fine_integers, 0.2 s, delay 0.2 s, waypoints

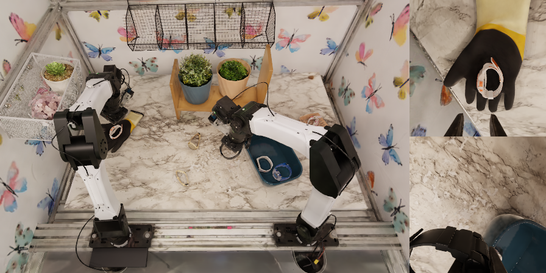R 298 -87 124, 30 -1 -95, 73 -64 24, 20. L 410 387 122, 12 34 -93, -45 -82 -35, 25. Camera -178 9 883, 55 2 -83, 0 -100 -2
29835,-8701,12438,26984,12547,4151,1984,40958,38741,12239,-26938,6785,-473,2538

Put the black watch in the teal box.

30363,-12157,13353,27495,11029,4025,1554,40935,38761,12187,-27017,6824,-432,2562
